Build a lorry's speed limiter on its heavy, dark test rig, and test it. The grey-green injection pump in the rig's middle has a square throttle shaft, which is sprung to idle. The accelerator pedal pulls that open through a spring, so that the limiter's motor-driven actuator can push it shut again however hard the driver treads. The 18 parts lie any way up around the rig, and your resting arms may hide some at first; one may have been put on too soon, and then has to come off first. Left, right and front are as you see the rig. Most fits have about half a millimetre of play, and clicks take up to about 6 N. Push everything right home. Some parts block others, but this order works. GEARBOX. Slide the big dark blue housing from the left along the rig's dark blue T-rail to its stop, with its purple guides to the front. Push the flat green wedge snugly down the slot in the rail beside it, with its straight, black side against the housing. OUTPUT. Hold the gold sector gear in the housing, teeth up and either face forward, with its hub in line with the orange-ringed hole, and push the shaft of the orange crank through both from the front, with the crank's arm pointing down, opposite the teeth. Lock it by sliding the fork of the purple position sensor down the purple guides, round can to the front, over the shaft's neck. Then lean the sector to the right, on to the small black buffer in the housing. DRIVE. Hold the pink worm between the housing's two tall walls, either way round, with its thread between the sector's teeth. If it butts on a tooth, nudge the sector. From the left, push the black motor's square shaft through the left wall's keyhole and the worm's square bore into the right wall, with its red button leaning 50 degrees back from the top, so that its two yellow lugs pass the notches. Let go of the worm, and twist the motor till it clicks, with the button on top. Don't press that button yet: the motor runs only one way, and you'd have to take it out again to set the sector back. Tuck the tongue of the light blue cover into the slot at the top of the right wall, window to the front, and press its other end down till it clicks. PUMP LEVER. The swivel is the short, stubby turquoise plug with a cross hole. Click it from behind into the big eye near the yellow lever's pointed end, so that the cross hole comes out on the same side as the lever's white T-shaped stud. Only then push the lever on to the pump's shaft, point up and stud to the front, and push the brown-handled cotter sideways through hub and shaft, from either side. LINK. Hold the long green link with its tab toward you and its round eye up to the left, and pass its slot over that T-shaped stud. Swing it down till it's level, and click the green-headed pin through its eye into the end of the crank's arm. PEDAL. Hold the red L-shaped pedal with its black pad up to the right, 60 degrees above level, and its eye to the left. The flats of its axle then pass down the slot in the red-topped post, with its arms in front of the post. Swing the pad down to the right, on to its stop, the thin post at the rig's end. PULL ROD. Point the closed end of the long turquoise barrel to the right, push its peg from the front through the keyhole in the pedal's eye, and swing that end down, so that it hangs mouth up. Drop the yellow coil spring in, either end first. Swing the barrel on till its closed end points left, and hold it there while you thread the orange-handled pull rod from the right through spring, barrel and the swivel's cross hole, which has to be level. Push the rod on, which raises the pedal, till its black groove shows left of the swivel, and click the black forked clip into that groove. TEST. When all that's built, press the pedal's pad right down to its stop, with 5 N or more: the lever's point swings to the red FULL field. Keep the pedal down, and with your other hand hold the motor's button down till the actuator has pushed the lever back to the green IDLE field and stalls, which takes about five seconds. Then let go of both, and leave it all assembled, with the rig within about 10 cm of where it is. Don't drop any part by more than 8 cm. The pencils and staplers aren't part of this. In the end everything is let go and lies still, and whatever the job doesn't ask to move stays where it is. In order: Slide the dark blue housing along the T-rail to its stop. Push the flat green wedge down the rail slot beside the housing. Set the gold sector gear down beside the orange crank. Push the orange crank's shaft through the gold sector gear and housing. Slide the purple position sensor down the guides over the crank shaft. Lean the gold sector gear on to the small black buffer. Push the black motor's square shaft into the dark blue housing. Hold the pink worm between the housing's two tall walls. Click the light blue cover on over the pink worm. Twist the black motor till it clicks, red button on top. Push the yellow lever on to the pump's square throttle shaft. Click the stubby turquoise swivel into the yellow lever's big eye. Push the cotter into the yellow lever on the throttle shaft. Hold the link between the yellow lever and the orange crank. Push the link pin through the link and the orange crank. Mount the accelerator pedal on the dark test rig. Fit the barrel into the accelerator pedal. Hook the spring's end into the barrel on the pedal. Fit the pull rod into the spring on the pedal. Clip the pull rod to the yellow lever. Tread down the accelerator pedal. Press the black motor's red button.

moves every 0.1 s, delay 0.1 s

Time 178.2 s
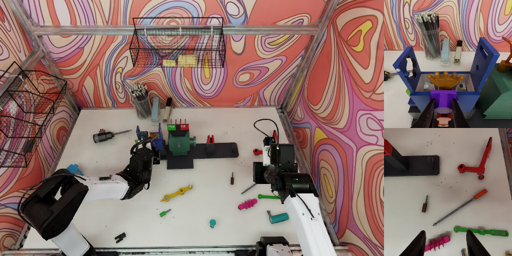C550 R563674347500579562600500500050 L455685384496527596600502504020

hold
hold
hold
hold
hold
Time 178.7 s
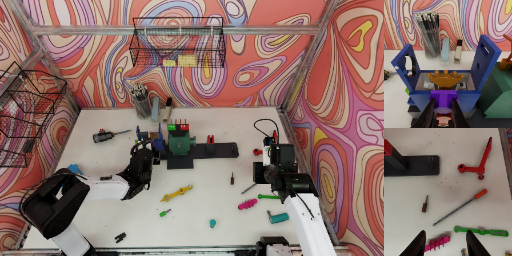C550 R563674347500579562600500500050 L455686384496527596600502504020

L499507498498500502490
L498515496495500504490
L498524493493501506490
L498533489490502508490
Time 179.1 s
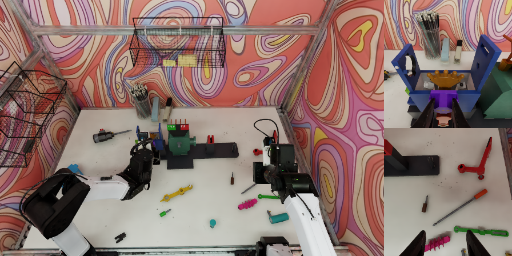C550 R563674347500579562600500500050 L455686384496527596600502504020

L496540488488502509490
L495546486486502511490
L495545487486501511490
L496543487486501511490
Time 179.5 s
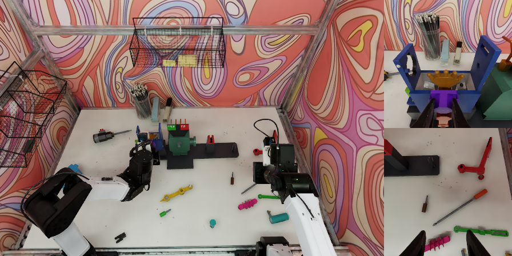C550 R563674347500579562600500500050 L455686384496524597600500504020

L496534490488501509490
L497526492491501507490
L498517495493500505490
L500508497496500503490
L501503498497500502490
L502498500499500501490
L503498500
L503499500
L502499500
L502499500
L502499500
L502499500
L502499500
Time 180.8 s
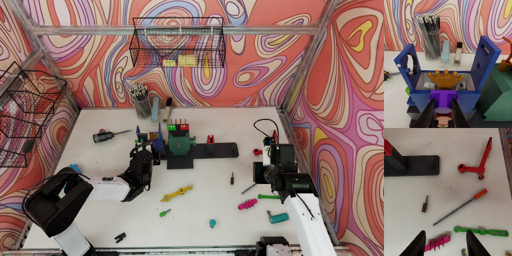C550 R563674347500579562600500500050 L455686384495524597600500505020

hold
hold
hold
hold
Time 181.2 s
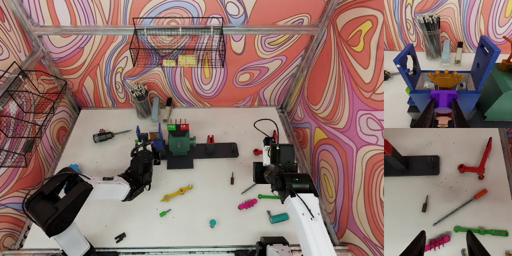C550 R563674347500579562600500500050 L455686384494524597600501505020

hold
L500499500500501499514
L500498500501500499508
L500499500501500499505
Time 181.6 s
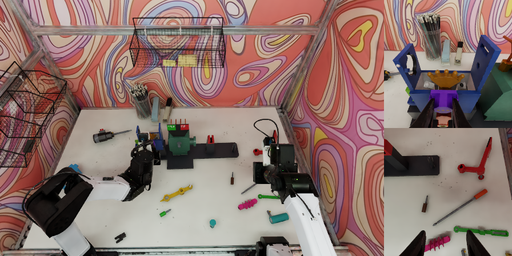C550 R563674347500579562600500500050 L455686384494524597600501505022

L500499500
L499498494501499499500
L499497487
L498496480
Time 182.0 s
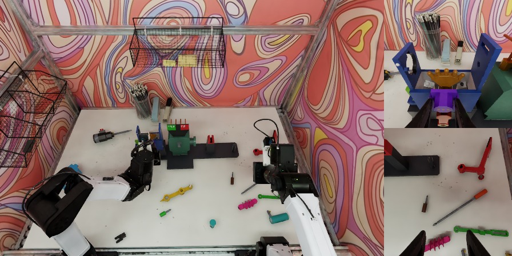C550 R563674347500579562600500500050 L455686384494525597600502505029

L498493475
L498491476
L498491479501499498500
L497495486
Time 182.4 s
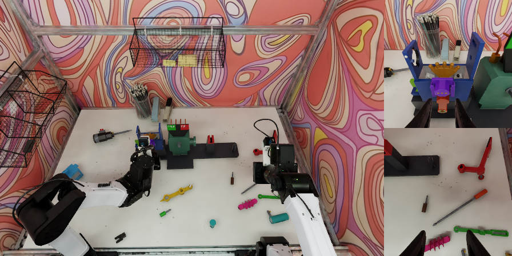C550 R563674347500579562600500500050 L456685378495525597600502504029

L496498491
L495501495
L496501495
L496500496
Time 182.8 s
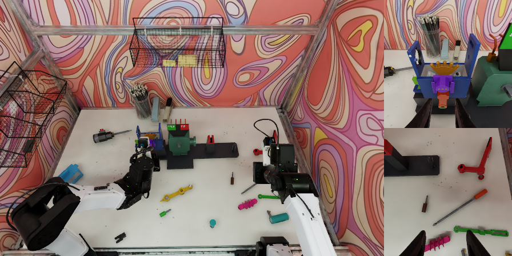C550 R563674347500579562600500500050 L456683376496525597600502504028

L496500496
L497499497
L499498498
L500497499
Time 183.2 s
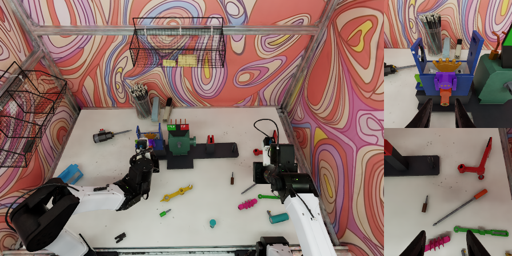C550 R563674347500579562600500500050 L455684375495526597600502505028

L500497500
L500498501
L500498501
hold
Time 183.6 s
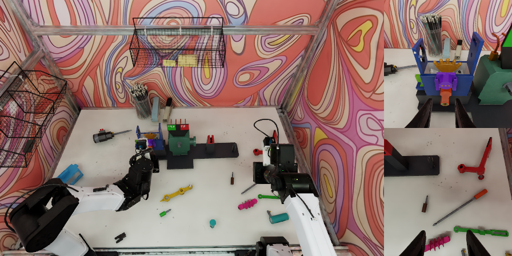C550 R563674347500579562600500500050 L455684374494525597600501505028

hold
hold
hold
hold
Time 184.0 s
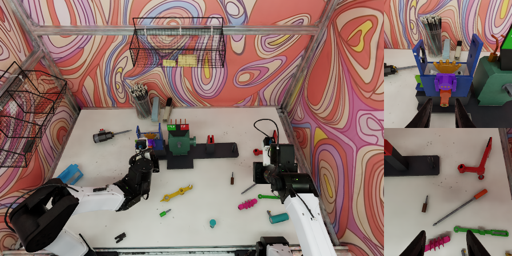C550 R563674347500579562600500500050 L455683375495524597600501505028

L505518504494500499488
L510535507488501499488
L516548515484502500477
L520554520482503500482
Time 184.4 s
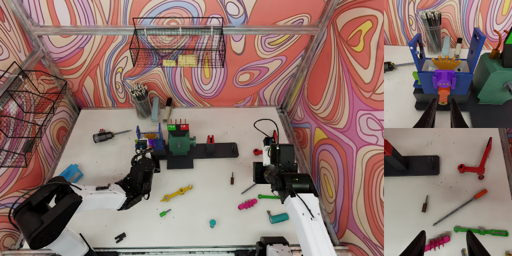C550 R563674347500579562600500500050 L457688375495528596600500506011

L516541523486503500500
L510529525490502499500
L502517520495501500500
L498511516497501500500
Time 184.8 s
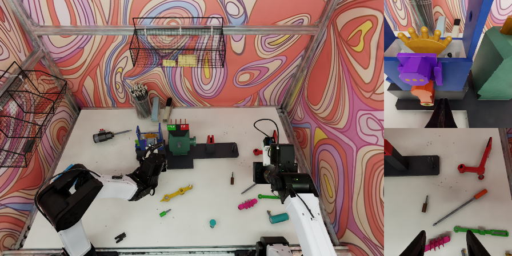C550 R563674347500579562600500500050 L461699382496539592600500505000

L493511509
L491509507
L491509504
L490512501498502502500
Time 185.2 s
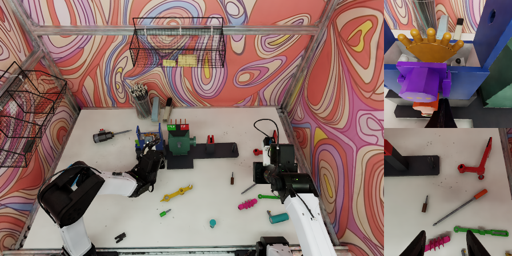C550 R563674347500579562600500500050 L458700385496540592600499505000

L490511500498501502500
L491508501498501502500
L493506502
L495504502
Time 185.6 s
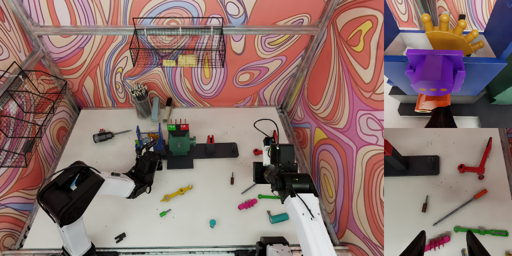C550 R563674347500579562600500500050 L456702384496541591600499504000

L496503502
L496503502
L496503502
L496503502
L497502502
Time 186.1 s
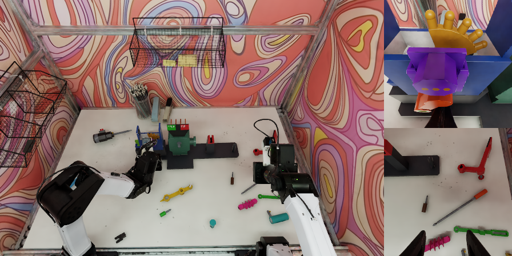C550 R563674347500579562600500500050 L456702384497542591600500504000

L497502502
L497501502
L498501501
L498501501
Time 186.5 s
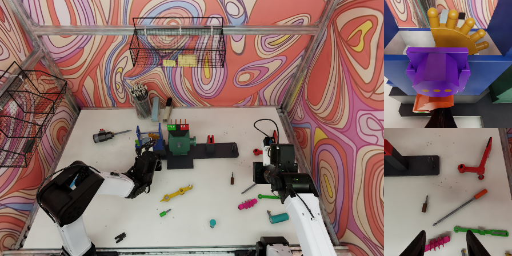C550 R563674347500579562600500500050 L455703384497542591600500503000

L498501501
L498501501
L498501501
hold
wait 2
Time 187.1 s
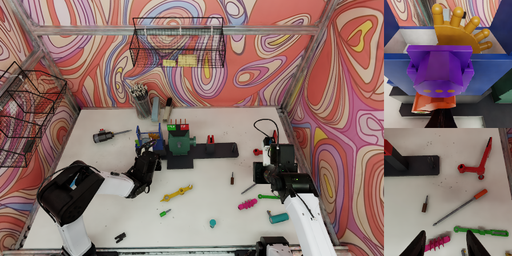C550 R563674347500579562600500500050 L455703384497542590600501503000

hold
L501500494500498501500
L503502487
L509499480498498502500
L515496475497498502500
L527486484498501501500
L533477496499503499500
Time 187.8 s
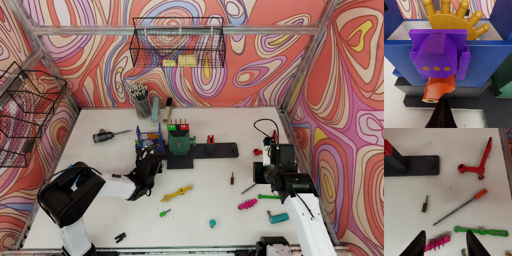C550 R563674347500579562600500500050 L456704381492543590600504507000

L528475510501503497500
L520480516501503496500
L509495510500503498500
L505507505499503499500
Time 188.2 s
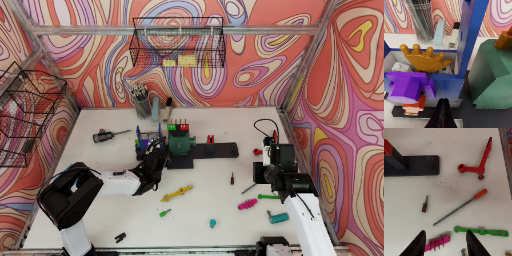C550 R563674347500579562600500500050 L463695384494539592600500507000

L501516500497504500500
L501516497498505500500
L498516495497505500500
L495517495497504501500
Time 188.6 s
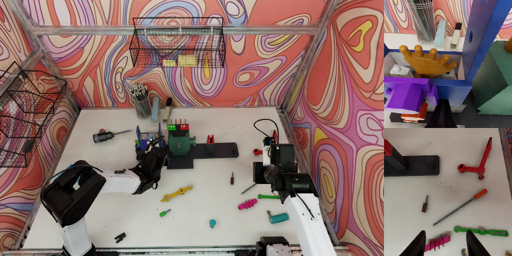C550 R563674347500579562600500500050 L461697387493539592600499507000

L491516495496503502500
L487517495496502503500
L484518494495501503500
L480518494495500504500
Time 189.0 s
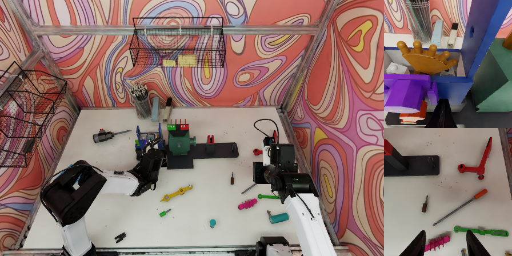C550 R563674347500579562600500500050 L461698387499537593600496502000

L477518494494498505500
L481513495496498504500
L490506496497499502500
L493503497
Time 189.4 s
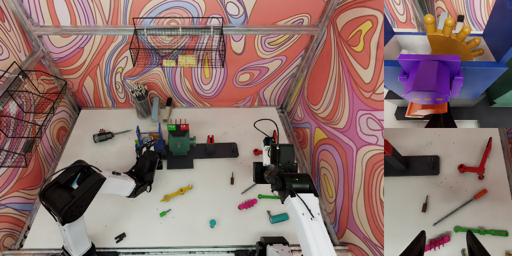C550 R563674347500579562600500500050 L456702385497541591600499504000

L496501498
L496501498
L496501497
L496501498
L496501498
L497499498
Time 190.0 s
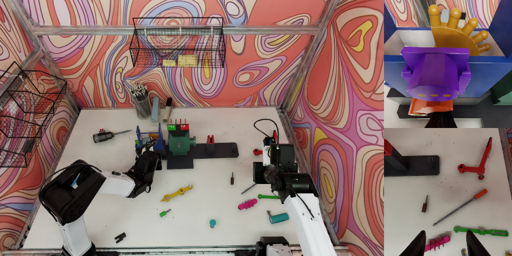C550 R563674347500579562600500500050 L455703385496542591600500504000

L499498498
L500496499
L502495500
L502496500
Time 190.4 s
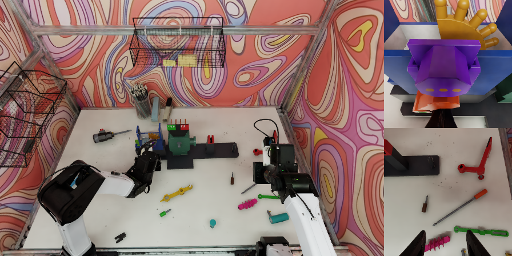C550 R563674347500579562600500500050 L454704384495544590600501504000

L502496501
L502496501
L502496501
L502496501
L502497501
L502497501
L502497501
L502497501
L502497501
L502497501
L502497501
L502497501
L502497501
L505498495
L508498489
L501498482500501500514
L493500477498502500508
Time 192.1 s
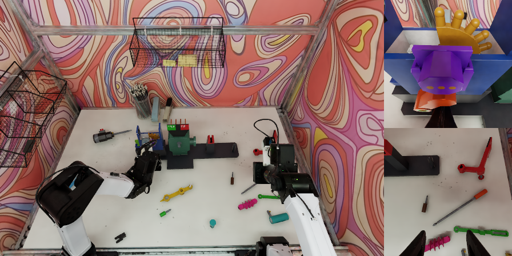C550 R563674347500579562600500500050 L455702384496541591600500504001

L474502476496503502522
L460502479494503502515
L449505479493504502533
L448508477491505502523
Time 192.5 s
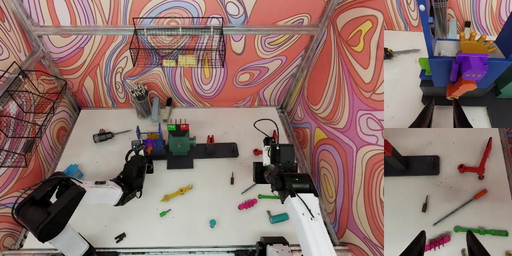C550 R563674347500579562600500500050 L445695378495538592600498506029

L455517478487503498531
L462524482484500493520
L472533496479494483511
L478540505475488475500
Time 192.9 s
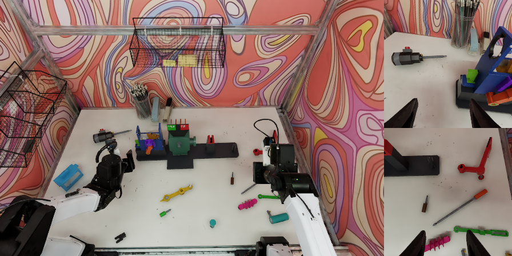C550 R563674347500579562600500500050 L428689375491536593599494513065

L483538518473481467500
L484534526474476462500
L480537526474472460500
L476541521474470459500
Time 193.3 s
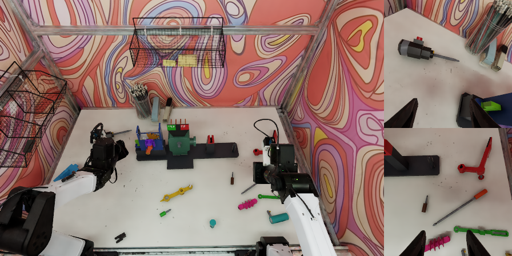C550 R563674347500579562600500500050 L417690386484551584586466537066

L474544514474468459500
L473543510475466458500
L471543505476463458500
L469543502476461458500
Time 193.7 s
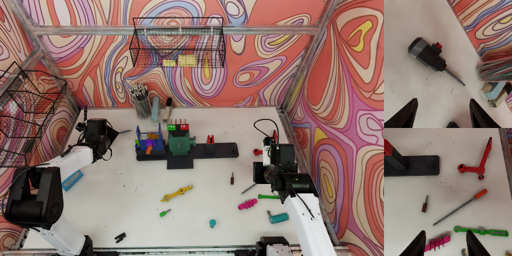C550 R563674347500579562600500500050 L404691398480566572550444566066

L469543498477461460500
L469543495478461462500
L474539495482469469500
L479534497485475475500
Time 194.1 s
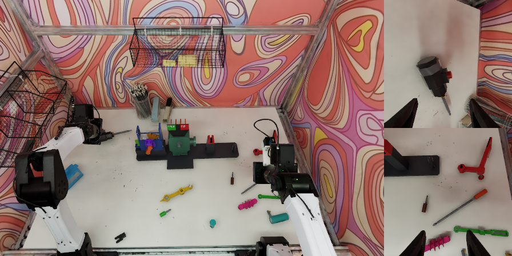C550 R563674347500579562600500500050 L389693406478577559499439579066

L494533491486486482500
L505532487487493487500
L512533483487498490500
L512532484487500491500
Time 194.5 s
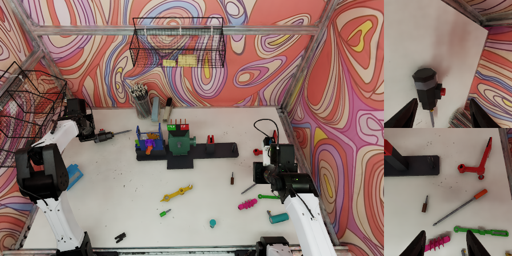C550 R563674347500579562600500500050 L383693409478581555478441578066

L512531485488502492500
L512531486488502493500
L510527487489502494500
L507519489491501496500
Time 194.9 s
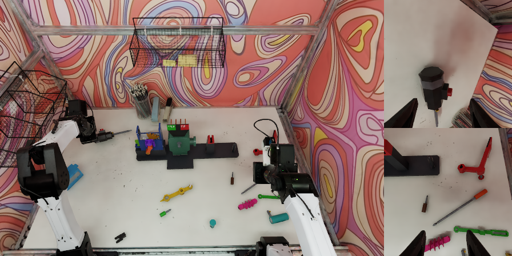C550 R563674347500579562600500500050 L384698407482584551476446580066

L505509492495501498500
L502501496
hold
L500498500
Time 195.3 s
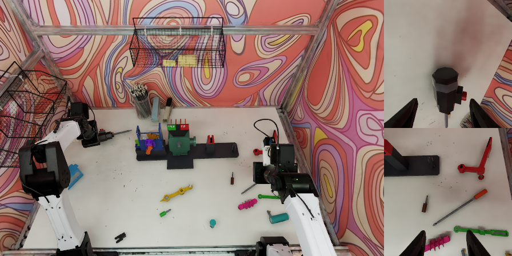C550 R563674347500579562600500500050 L386702405485588546475452584066

L500498500
L499498501
L499498500
L499498500
L499498501
L499498500
L499498501
L499498501
L499498500
L499498500
L500498501
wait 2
L497503505
L496508510502499500500
L496516513
L496524515
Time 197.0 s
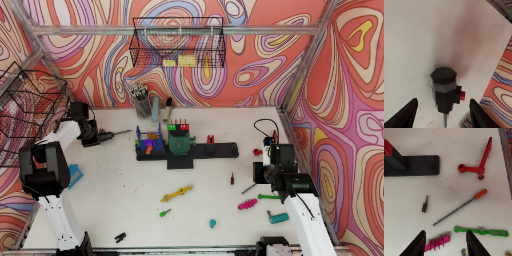C550 R563674347500579562600500500050 L386701406485587547475450583066

L496530514
L496530512
L496524510499500500494
L496518509499500500494
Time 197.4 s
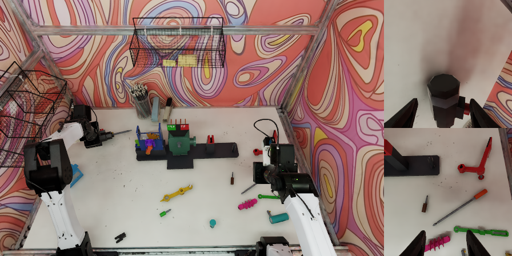C550 R563674347500579562600500500050 L385708408485587547475451583065

L497513507
L497511505
L497510503
L498510503
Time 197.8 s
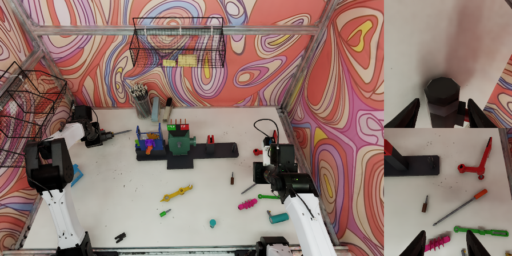C550 R563674347500579562600500500050 L385709410485587548475450583061

L498510503
L498511503
L498510501
L498507500
L498502500
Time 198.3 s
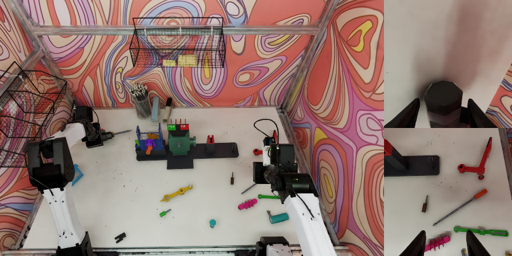C550 R563674347500579562600500500050 L385712410485587546475451583061

hold
hold
hold
hold
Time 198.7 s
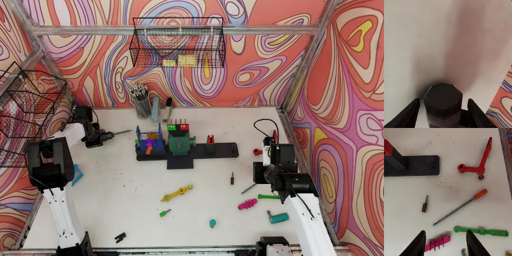C550 R563674347500579562600500500050 L384712410485587547475451583061

L501500500500500500470
L501500500500500500470
L501500500500500500484
L501500500500500500485
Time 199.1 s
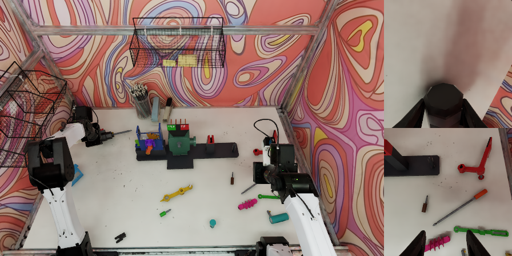C550 R563674347500579562600500500050 L384712410484587547475451583046

L501500500500500500485
R500501499499498499500 L501501498499500499490
R500501498499497498500 L501502496498500499490
R498508496496487491500 L502490499500500499490
R496514494492478485500 L502477503502500499490
R494524491487467478500 L509454517516502500490
R492530488484459474500 L515432531530504501490
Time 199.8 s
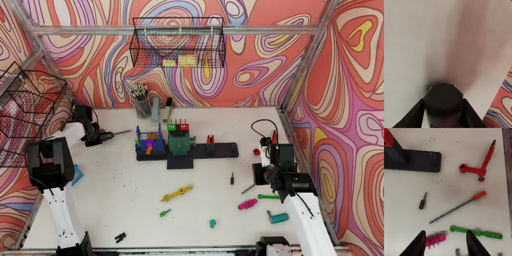C550 R563676347500580559599492512050 L384711410485587546475451584046

R490532486483453474509 L522412528547508502490
R491533483482450474509 L528395524560512504490
R492532481482448476505 L526392502564515506490
R491532478481446477500 L520391487566517510490
